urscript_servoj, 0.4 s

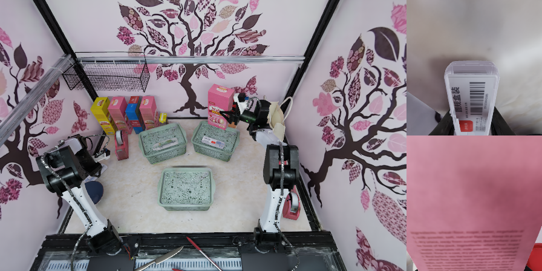R joints -2 117 87 29 -63 -2, 538 -175 287, 49 87 0, 87 -49 1, 61. L joints 28 125 90 -58 -4 61, 337 511 15, -8 4 -100, -52 -85 0, 39. Camera -128 -59 891, 64 -1 -77, -1 -100 0
servoj([-0.0332, 2.0501, 1.5115, 0.5135, -1.1002, -0.0309]) # right
rq_move(85) # right
servoj([0.4954, 2.1855, 1.5774, -1.0098, -0.0648, 1.0721]) # left
rq_move(147) # left

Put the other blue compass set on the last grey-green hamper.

servoj([-0.0394, 2.0985, 1.4957, 0.5952, -1.1674, -0.0310]) # right
rq_move(198) # right
servoj([0.4809, 2.1655, 1.7048, -1.2074, -0.0622, 1.0686]) # left
rq_move(255) # left
